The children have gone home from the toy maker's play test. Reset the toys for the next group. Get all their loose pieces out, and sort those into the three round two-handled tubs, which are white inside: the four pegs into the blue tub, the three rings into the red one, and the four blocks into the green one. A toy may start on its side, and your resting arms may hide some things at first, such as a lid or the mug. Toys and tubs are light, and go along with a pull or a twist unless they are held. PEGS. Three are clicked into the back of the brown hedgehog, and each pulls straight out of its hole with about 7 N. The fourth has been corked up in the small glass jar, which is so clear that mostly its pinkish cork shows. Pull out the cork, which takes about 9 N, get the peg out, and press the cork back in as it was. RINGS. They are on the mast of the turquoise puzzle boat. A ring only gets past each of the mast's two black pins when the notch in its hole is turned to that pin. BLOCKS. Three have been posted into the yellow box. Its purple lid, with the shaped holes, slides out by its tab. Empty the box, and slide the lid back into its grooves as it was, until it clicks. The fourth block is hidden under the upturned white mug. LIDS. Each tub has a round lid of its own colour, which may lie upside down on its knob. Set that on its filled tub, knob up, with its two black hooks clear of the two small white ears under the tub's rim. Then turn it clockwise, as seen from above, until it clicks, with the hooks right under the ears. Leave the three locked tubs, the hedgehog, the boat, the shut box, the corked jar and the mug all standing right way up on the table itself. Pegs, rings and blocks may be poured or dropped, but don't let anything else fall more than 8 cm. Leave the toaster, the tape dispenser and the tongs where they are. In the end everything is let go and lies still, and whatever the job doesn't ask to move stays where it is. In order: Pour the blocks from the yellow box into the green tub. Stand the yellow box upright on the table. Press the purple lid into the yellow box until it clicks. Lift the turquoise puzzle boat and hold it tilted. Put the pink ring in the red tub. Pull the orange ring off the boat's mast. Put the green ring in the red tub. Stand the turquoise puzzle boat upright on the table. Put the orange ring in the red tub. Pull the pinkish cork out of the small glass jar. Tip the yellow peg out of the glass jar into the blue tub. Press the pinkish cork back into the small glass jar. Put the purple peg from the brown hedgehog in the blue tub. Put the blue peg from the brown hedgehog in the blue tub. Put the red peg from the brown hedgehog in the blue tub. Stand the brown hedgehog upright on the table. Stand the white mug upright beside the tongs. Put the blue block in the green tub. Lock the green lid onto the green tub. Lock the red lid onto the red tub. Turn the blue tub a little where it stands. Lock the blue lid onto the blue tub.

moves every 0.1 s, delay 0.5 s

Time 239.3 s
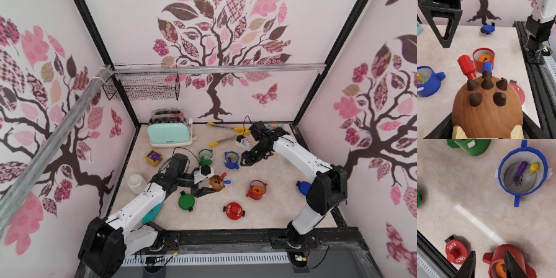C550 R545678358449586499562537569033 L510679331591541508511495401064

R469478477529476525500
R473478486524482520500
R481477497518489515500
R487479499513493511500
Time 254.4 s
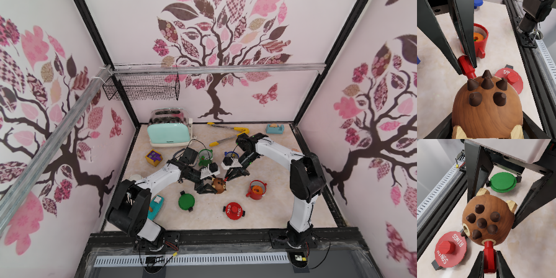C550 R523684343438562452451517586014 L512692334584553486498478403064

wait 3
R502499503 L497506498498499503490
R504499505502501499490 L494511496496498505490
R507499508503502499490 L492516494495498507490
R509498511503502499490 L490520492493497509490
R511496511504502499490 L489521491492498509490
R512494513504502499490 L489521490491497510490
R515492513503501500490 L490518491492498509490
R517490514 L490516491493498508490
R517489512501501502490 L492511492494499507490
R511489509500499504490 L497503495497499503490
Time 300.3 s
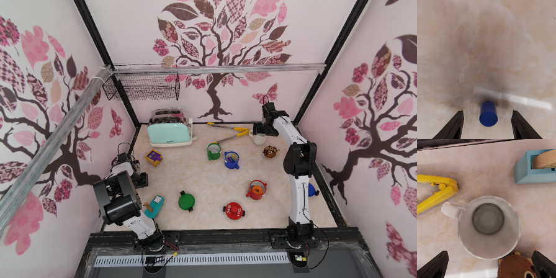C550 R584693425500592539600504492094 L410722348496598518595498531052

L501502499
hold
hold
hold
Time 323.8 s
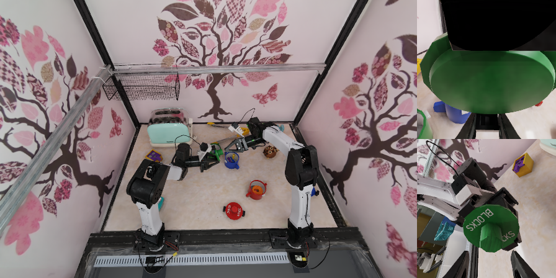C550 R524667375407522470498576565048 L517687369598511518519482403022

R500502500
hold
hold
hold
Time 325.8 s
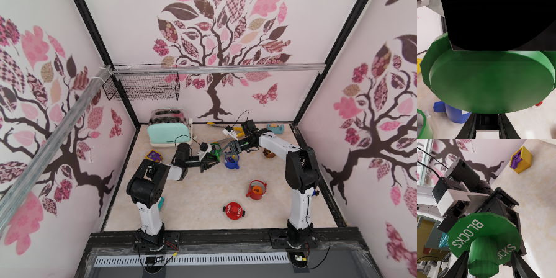C550 R517672374407522471502582557048 L517687369598511518519482403022

R498495498
R499497499
hold
hold
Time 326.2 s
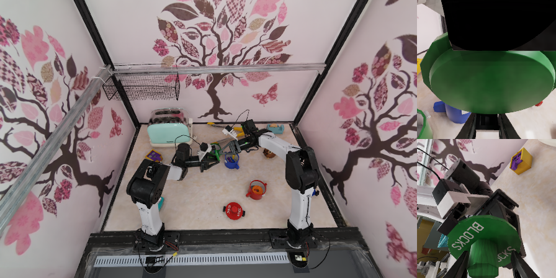C550 R516672374407522471501582557048 L517687369598511518519482403022

hold
R500500500500500500460
R500500500500500500460
R500500500500500500471
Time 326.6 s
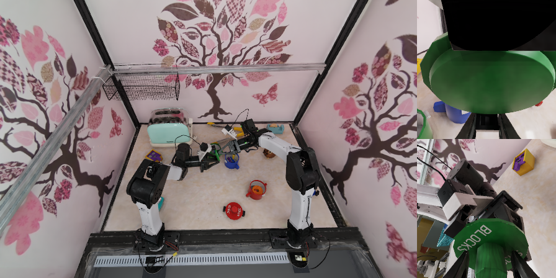C550 R515671373407522471501581559048 L517687369598511518519482403022

R500500500500500500473
R500500500500500500473
R500500500500500500473
hold
hold
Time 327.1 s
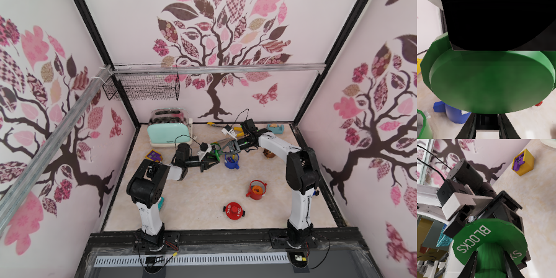C550 R515671373407522471501581559028 L517687369598511518519482403022

hold
hold
L500500500500500500520
L500500500500500500520
L500500500500500500518
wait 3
L490498496501501500500
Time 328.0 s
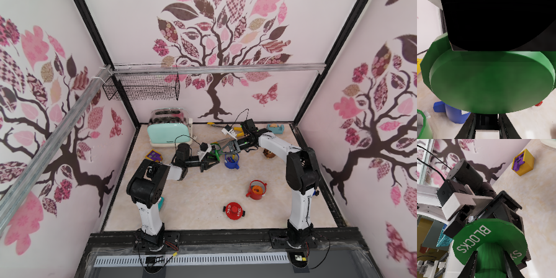C550 R515671373407522471501581559028 L517687369598511518519482403040

L479497493502502500500
R508500496496505493490 L469496491501501500500
R516501493492510485490 L466494488500501500500
R528501485488516474490 L475500491500494503500
R537501482485520466490 L484509496500488506500
R541506477483523459490 L486523499499479509500
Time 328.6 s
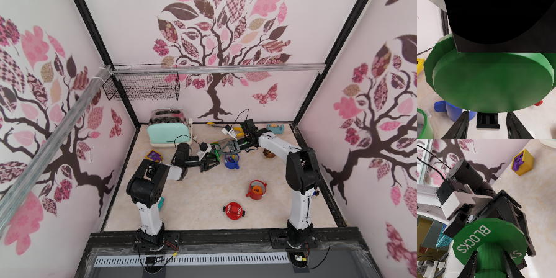C550 R515671373407522471501581559028 L514687370598511519520482404041

R543514473482525454490 L483531504499471511500
R540522473483526452490 L481530509501466511500
R536523473486525451490 L481523515504463511500
R529523476490523452490 L484512522507463508500
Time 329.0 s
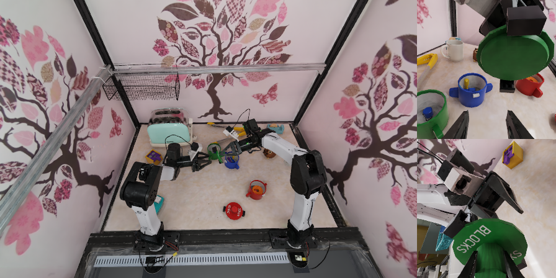C550 R520669369410537479522582552028 L504688370596513525527482405041

R526522480493522452490 L485505526508462507500
R520524483497520454490 L490498529509464504500
R515527486498519456490 L494498529508466503500
R508532490498516461490 L500498528506471501500
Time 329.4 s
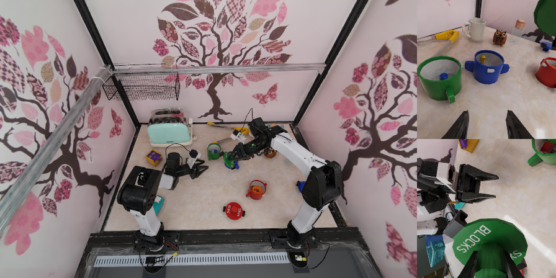C550 R530671360429570490564570532028 L499702370583527549555482418041

R504536494498513465490 L505493528506476500500
R503531497499510473490 L508486526506483499500
R503523499499507479490 L510486520506488498500
R506513502500505486490 L505491511503492498500
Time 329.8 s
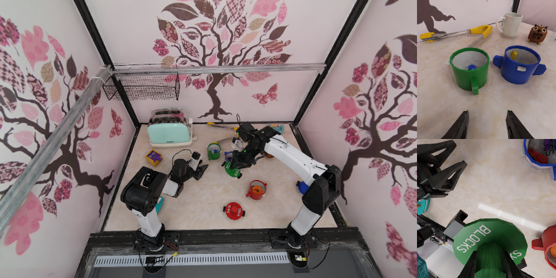C550 R531675352462592495590538519028 L498705377561530573578492438041

R507508504500504490490 L502497505501495499500
R508506504500502492490 L500498501501497499500
R507506504500502492490 L501498500
R507506504500501493490 L502498500
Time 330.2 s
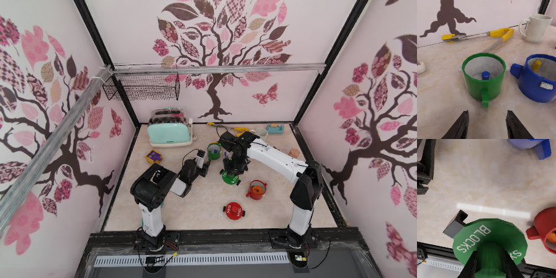C550 R528684348486599495598515512028 L501704385547527584588495452041

R506507503499501493490 L502498500
R506507502499500494490 L502498500
R504504501500500496490 L502497500
R503501500 L502497500
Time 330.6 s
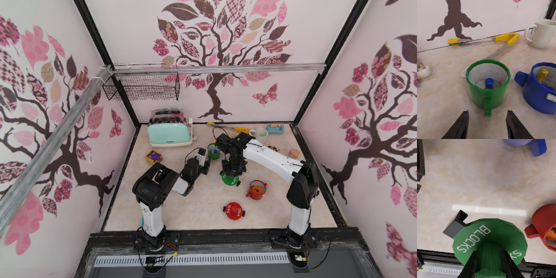C550 R528684348489599496599512509028 L501703386544526586589496455041

L501498500
hold
hold
hold
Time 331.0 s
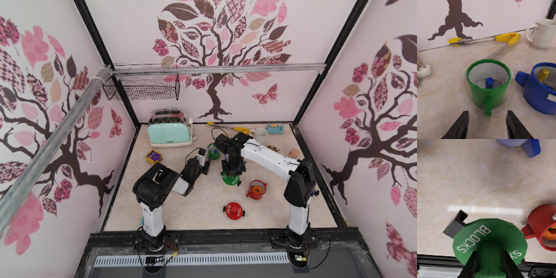C550 R529686349494600495599506509028 L501703386544526586590495456041

hold
L502511505
L504521510
L506529515
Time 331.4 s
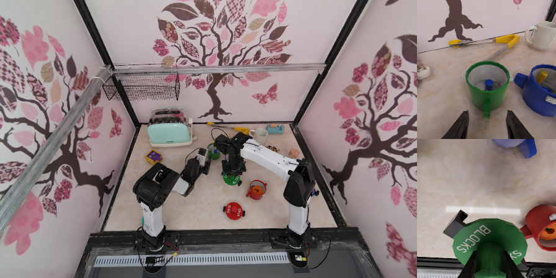C550 R530686349495600496599505509028 L501703386544525586590495456041

L507527516
L508517515
L508509513503500498500
L505502508
L502498505
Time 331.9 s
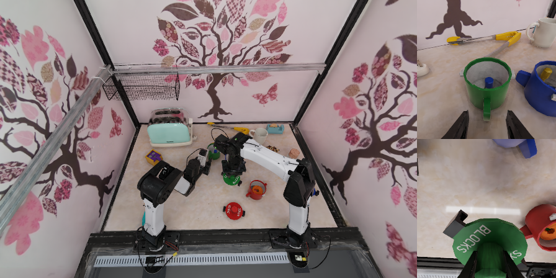C550 R530686349495600496599505509028 L502710388544528586590495456041

L499497502
L499497502
hold
hold
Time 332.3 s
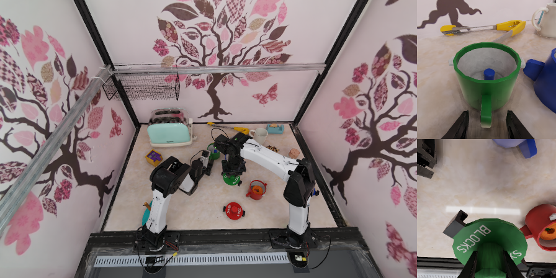C550 R530686349495600496599505509028 L505716392544527586590495456041

R499498500
R499498500
hold
hold
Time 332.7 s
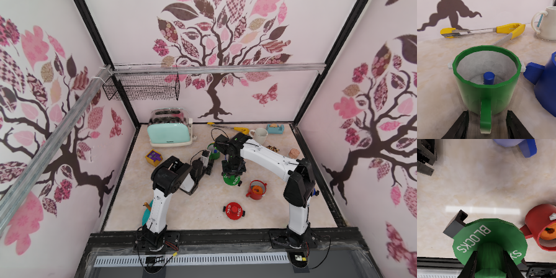C550 R530686349495600495599505509028 L505716393544526586590495456041

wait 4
L500500500500500500460
L500500500500500500460
L500500500500500500481
L500500500500500500491
L500500500500500500491
L500500499500500500491
hold
hold
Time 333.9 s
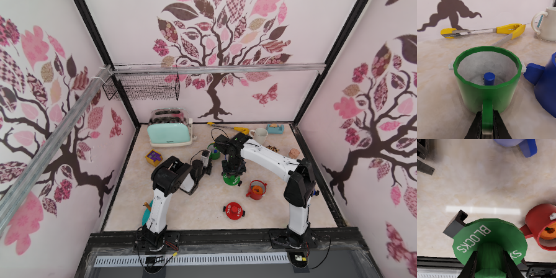C550 R530686349495600495599505509028 L505716393544526586590495456010

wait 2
L500492499
L500484499
L496480491498504501491
L492477483497508502491
L487478472497512502491
L483481466498516503491
L483488459498519504491
L486491454498522504491
L492492452500525504491
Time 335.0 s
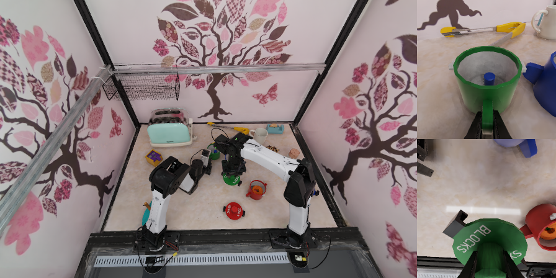C550 R530686349495600496599505509028 L504714390545529584589494454010

L497492451501528503491
L504492452502529502491
L510493452502530501491
L520493455503531499491
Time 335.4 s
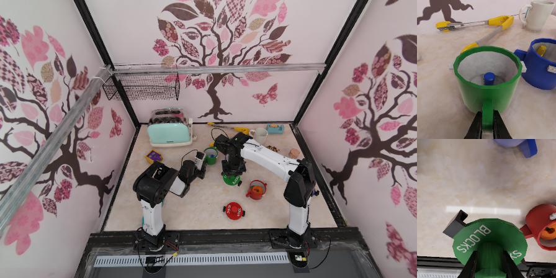C550 R529686349495600496599505509028 L497712379554536576583494444010

L526494458503530497491
L532494465503528495491
L537494469504527494491
L541495475504525493491
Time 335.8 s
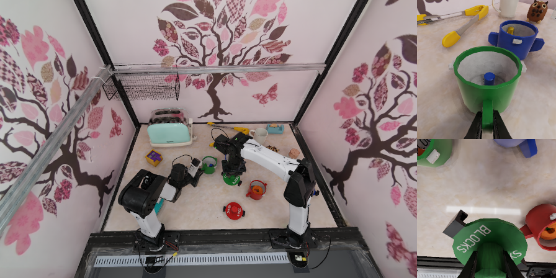C550 R529686349495600496599505509028 L495711365569539561568494427010

L543493483505523492491
L542490493508519491491
L540492497508516490491
L528497499507511492491
